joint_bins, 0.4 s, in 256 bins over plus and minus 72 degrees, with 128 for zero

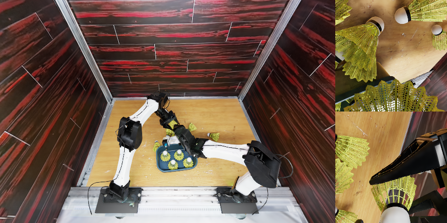R joints 54 93 53 7 31 -80, 327 2 164, 83 28 -48, 40 29 87, 48. L joints -25 131 119 -74 42 -43, 368 15 141, -24 -62 -74, 37 -77 52, 53. Camera -118 45 884, 63 2 -77, 0 -100 -2

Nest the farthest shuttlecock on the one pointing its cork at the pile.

128 128 128 128 128 128 87 128 128 128 128 128 128 140
